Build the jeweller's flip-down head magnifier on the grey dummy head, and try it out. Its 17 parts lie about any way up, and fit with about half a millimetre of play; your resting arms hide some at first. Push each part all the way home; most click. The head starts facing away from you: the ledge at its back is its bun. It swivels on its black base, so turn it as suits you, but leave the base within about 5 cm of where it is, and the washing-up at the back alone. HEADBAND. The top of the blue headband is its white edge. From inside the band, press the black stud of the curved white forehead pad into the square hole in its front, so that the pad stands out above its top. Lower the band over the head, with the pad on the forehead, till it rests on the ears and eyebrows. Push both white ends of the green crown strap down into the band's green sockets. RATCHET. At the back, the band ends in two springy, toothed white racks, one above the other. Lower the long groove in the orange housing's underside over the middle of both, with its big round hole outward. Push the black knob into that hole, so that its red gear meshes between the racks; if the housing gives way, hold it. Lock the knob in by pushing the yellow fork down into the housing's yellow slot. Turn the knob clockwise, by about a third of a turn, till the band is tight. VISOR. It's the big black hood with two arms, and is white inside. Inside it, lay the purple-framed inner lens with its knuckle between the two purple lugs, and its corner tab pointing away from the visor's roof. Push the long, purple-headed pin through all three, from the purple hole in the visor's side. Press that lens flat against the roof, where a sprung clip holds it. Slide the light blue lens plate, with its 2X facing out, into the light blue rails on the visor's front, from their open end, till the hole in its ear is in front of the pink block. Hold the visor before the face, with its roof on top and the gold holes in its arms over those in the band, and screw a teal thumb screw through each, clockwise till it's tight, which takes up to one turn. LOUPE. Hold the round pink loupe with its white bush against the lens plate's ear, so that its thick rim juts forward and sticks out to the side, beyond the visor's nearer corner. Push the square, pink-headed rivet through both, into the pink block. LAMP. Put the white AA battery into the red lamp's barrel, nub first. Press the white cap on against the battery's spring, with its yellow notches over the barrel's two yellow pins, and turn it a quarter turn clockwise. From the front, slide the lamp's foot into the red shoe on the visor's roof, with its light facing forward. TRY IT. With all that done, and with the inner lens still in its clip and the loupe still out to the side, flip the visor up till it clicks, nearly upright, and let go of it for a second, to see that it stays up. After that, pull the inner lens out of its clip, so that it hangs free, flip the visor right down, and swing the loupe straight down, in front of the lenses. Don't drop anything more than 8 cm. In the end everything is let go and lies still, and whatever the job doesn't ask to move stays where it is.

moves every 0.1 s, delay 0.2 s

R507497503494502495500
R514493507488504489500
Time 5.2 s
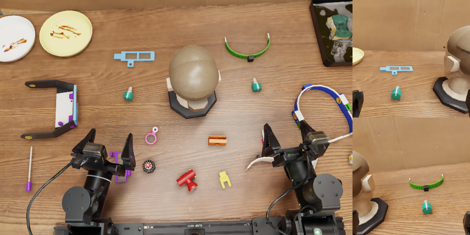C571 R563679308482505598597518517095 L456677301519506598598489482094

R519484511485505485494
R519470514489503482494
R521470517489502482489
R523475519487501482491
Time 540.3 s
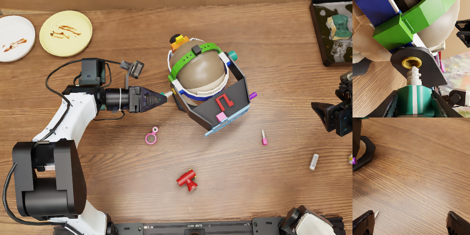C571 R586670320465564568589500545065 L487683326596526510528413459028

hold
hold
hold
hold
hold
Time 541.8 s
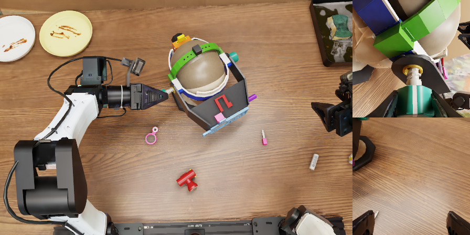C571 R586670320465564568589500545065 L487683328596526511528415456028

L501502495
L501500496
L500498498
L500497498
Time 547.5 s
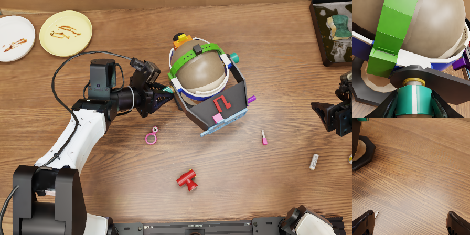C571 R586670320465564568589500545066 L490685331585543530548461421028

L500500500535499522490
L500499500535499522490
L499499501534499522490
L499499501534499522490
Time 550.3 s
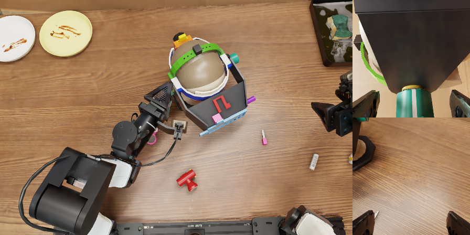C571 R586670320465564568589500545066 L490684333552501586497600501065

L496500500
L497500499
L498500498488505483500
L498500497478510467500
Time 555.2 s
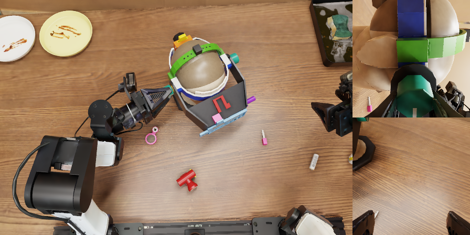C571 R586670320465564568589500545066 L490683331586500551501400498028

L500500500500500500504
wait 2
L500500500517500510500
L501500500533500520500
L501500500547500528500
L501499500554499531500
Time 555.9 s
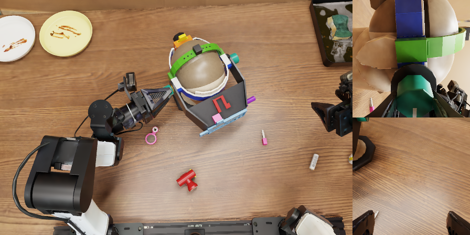C571 R586670320465564568589500545066 L490683331586500551505401491028

L500499501557499533500
L500499501559499534500
L501499501560499535500
L501498501560499535500
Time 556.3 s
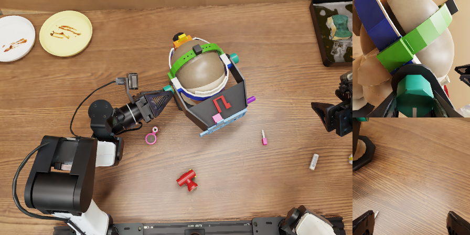C571 R586670320465564568589500545066 L490684331586501551533422446028

L501498501560500535500
L502498501561500535500
L502497501561500535500
L502497502562499535500
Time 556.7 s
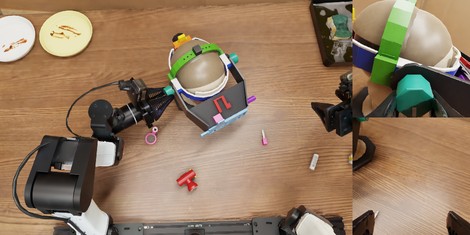C571 R586670320465564568589500545066 L491685331586502551550477417028

L502496502562499536500
L501496503563499536500
L502496502556499532500
L500500500500500500500
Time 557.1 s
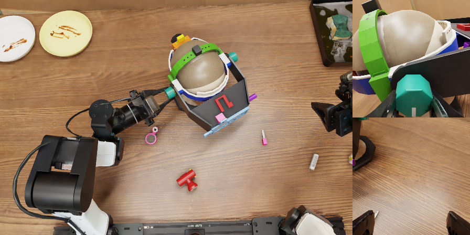C571 R586670320465564568589500545066 L491685331586503552546540421028

L500500500500500500500
hold
hold
hold
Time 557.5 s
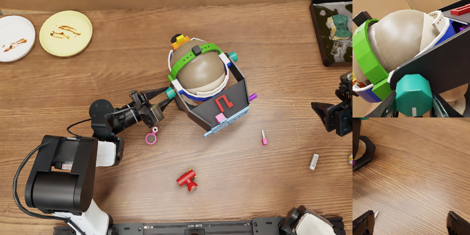C571 R586670320465564568589500545066 L491686331585503552542557429028

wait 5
L500500500504500502500
L500500500508500505500
L500500500512500507500
L500500500500500500500
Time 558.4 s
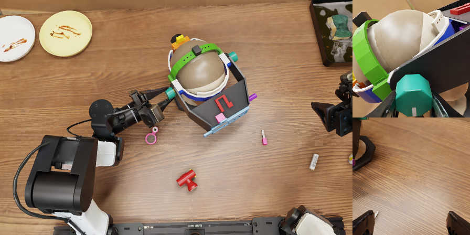C571 R586670320465564568589500545066 L491686331585503552541558430028

hold
hold
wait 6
L500500500501500500539
L500500500501500500539
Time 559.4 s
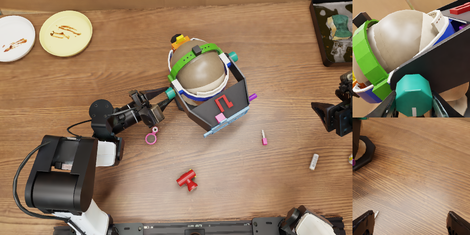C571 R586670320465564568589500545066 L490686331585503552541559430028

L500501500500500500520
hold
hold
hold
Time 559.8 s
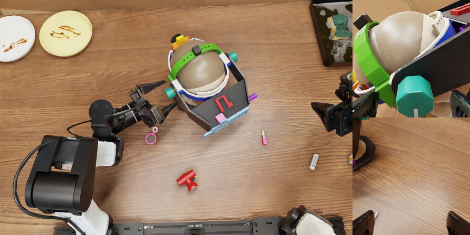C571 R586670320465564568589500545066 L490685331585502552541559431066

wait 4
L488501491499499500500
L476503482498499500500
L474503479497499500500
L485497482494497498500
L496495486489495496500
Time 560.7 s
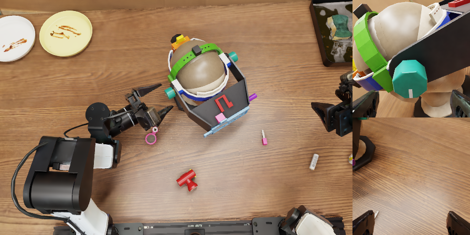C571 R586670320465564568589500545066 L486688329584504555543557430066

L500498488483492495500
L499499492481488494500
L501501491481487495500
L501505491480485495500
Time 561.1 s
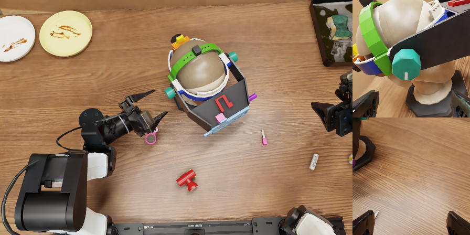C571 R586670320465564568589500545066 L484688326581510558548546426066

L499509490480484495500
L497511489480483496500
L493516486480482497495
L491516485481482497495
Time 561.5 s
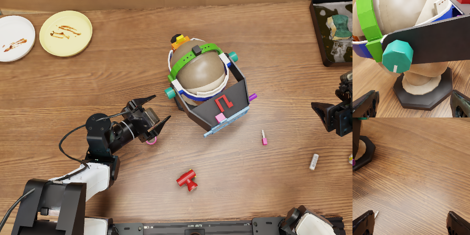C571 R586670320465564568589500545066 L485691322573521565559528424066

L489519483482481498500
L487521482482480499500
L484523479483479500500
L481524479483479500500
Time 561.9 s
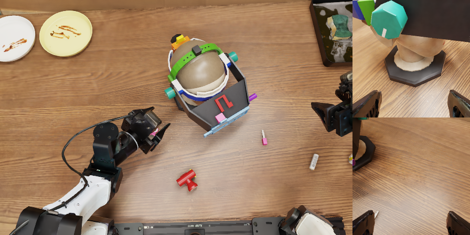C571 R586670320465564568589500545066 L484697317562535570571512431061

L479525478485479501500
L479523480488480502500
L482519483490483502500
L483516486493485502500
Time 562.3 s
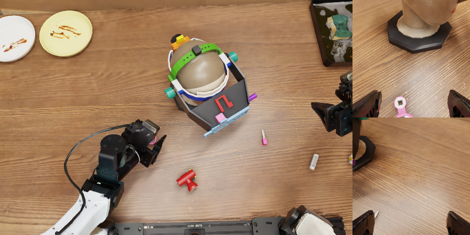C571 R586670320465564568589500545066 L480704310550549571581502442061

L485513488495488501500
L486512489495490501500
L489511490496492501500
L492509490497493501500
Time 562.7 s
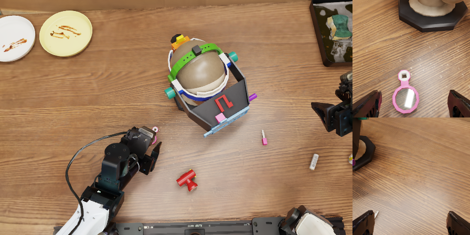C571 R586670320465564568589500545066 L476709305539557573588500453061

L493510490497494501500
L492510490497494501500
L492510491497494501500
L493509491497495500500
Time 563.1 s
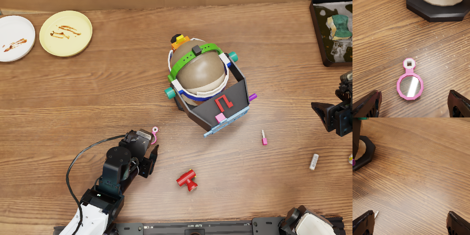C571 R586670320465564568589500545066 L473711303532560573591500459061

L495506493498497500500
L497505494
L498504495
L498505495
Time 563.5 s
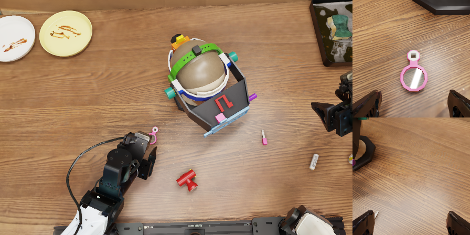C571 R586670320465564568589500545066 L472713302529562573593500462061

L498505495
L499504496
L500502498
hold
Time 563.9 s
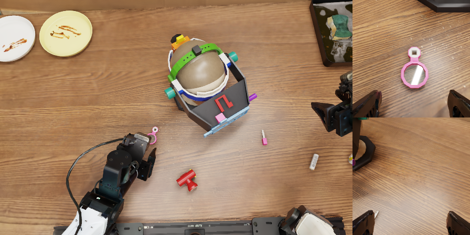C571 R586670320465564568589500545066 L471714301529562573593500463061

hold
hold
hold
hold
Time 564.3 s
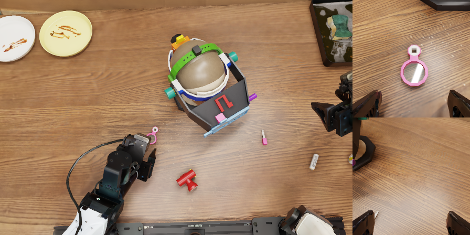C571 R586670320465564568589500545066 L471714301529563573593500463061

L503505506
L505510511
L505514512
L503517509497500501500
L504510509
L503507508
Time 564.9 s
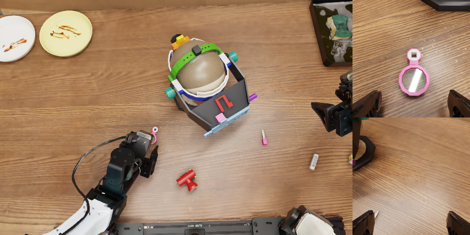C571 R586670320465564568589500545066 L473717304529562573593500463061

L504504509
L505503511
L505502512
L506501513
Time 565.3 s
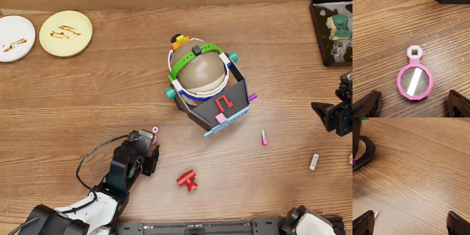C571 R586670320465564568589500545066 L473721305528563572593500464061

L505499511
L504499508
L503499506
L503499505
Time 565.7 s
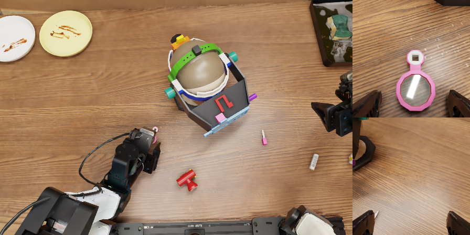C571 R586670320465564568589500545066 L474722307528563573593500464061

L503499505
L503499505
L503499504
L502499503
L501499502
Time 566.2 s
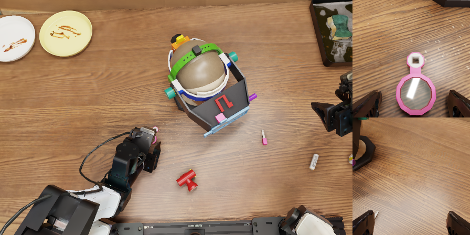C571 R586670320465564568589500545066 L474722308528563573593500464061

L501499501
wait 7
L501498501
L502496502
L502496502
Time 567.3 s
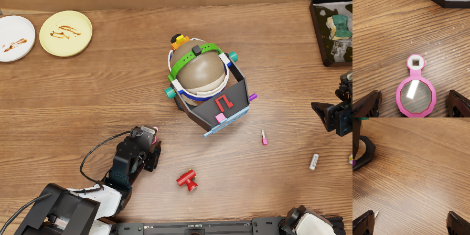C571 R586670320465564568589500545066 L474722308528563573593500464061

L502496501
L501497501
L501497501
L501497501
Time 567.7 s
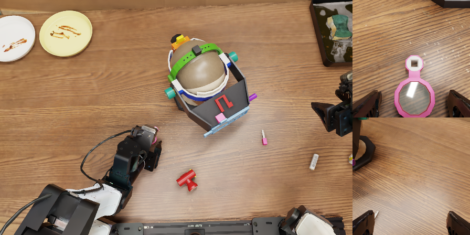C571 R586670320465564568589500545066 L475722309529563572593500463061

L501497501
L501497501
L501497501
L501497501
L500498501
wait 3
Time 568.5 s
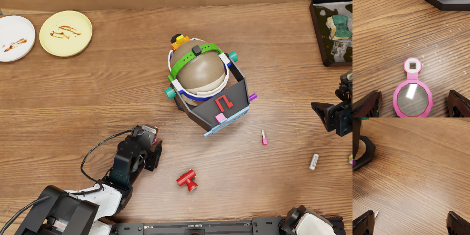C571 R586670320465564568589500545066 L475721309529563572593500463061

L500500500500500500460
L500500500500500500460
L500500500500500500460
L500500500500500500468
L500500500500500500468
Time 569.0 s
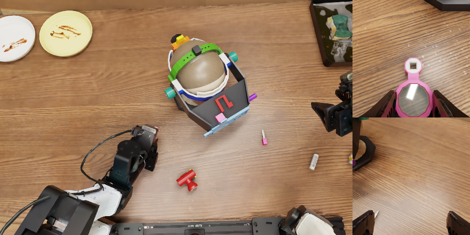C571 R586670320465564568589500545066 L475721309529563572593500463033

L500500500500500500468
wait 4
R493509500495502502500 L501485500501501502490
R487519500489503503500 L502470499502503503490
R486524500487504504500 L503462502505503503490
R484534498482507504494 L506461503510507507490
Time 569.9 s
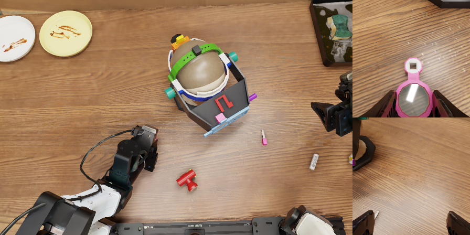C571 R585671320465565567589501545066 L475720308529565571593500463033

R482541496478509504494 L507468499511510514490
R480545493475511503491 L507472495513513518490
R482546492474513501493 L506471497514513520490
R491533493481511499500 L503480499511509516490
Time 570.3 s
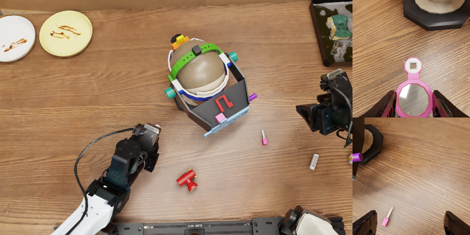C571 R577679320463574557590512543059 L477708307531561573589508456033

R491533490482512497493 L503480499511509517490
R488536488481512495493 L503480497511510519490
R483542484478513493490 L505475496514511521490
R486544482477515491493 L506471497515512521490
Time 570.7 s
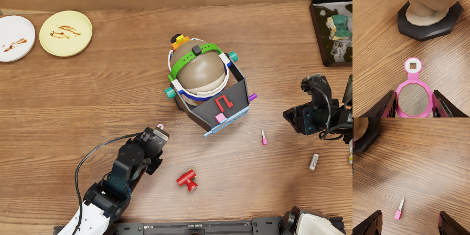C571 R572688318467583546592518534051 L479702305531557576582524449033

R490542480479517488492 L506473497515511522490
R492541478481517485495 L505473498516511523490
R494538477484518482500 L506474497516511523490
R497536477486518479500 L505474497516510523490
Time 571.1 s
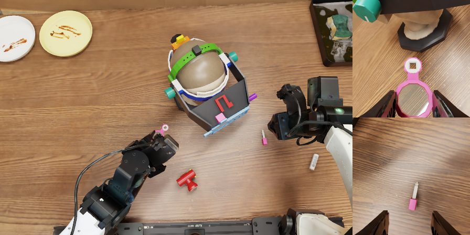C571 R564700312475593528596519523039 L482694303532552579569545443033

R504524484491515483500 L506474498516510523490
R509514492496512488500 L507474499516509524490
R511506498499508493500 L508475499516509524490
R508505497499504495500 L508475499516509524490
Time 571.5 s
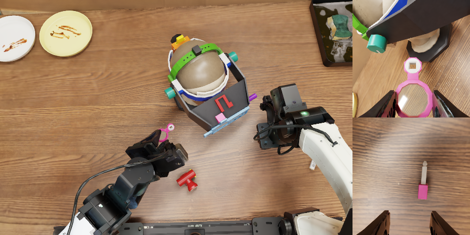C571 R559710305493599514599505509037 L486685301533544583548568445033

R506505497499502496500 L509476500516508524490
R505505497499502496500 L511476500517508525490
R504504498499501497500 L513478501517507525490
R502503499 L514478503517507525490
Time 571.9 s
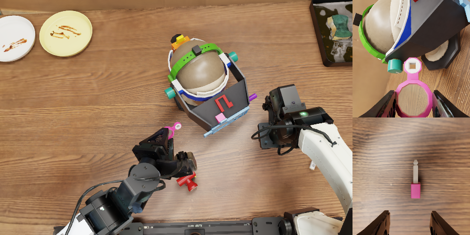C571 R561710305497599514600502504037 L490676300535537586526584453033

R501502500 L514480504516505524490
L513484505514504522490
L511488504512504519490
L506491504509502513490
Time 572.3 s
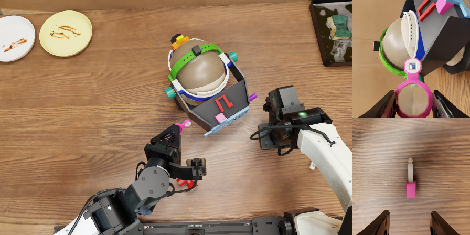C571 R562711304500599514600500504037 L496670300535530589504594467033

L506493503507502512490
L507495504506501511490
L509494504506501510490
L509494504506501509490
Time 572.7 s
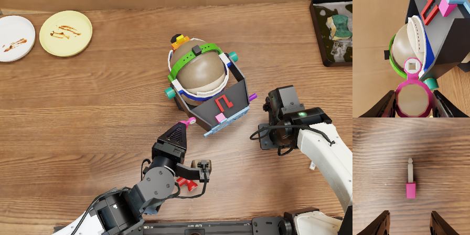C571 R562711304500599514600500504037 L498667301535526590491597475033

L508494503506501509490
L508495503506502509490
L506496503504501508490
L504498502503501506490
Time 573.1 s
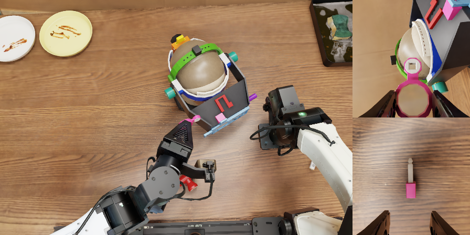C571 R562711304500599514600500504037 L501666302535524591485597480033

L503498502502500504490
L503499501501500503490
L502500501500500503490
L502500501
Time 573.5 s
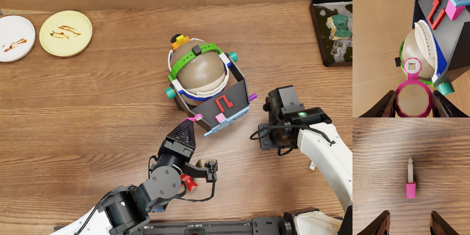C571 R562711304500599514600500504037 L502665302535522591481597484033

hold
hold
hold
hold
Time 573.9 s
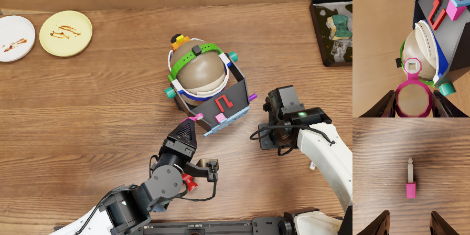C571 R562711304500599514600500504037 L502664302535522591479597484033

hold
hold
R499509501
R499516503500499500500
R500520501
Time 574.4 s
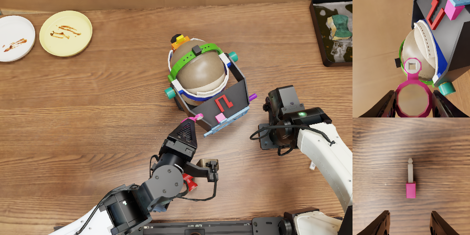C571 R562711305500599514600500504037 L502665302535523591478596484033

R501518499
R501514499499498500500
R501511500
R501509500
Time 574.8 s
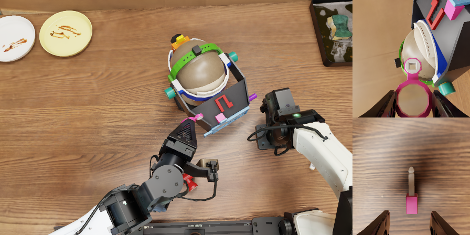C571 R561717306500599514600500504037 L502665302535523591478596484033

R501509500
R501509500
R502509500
R502506500
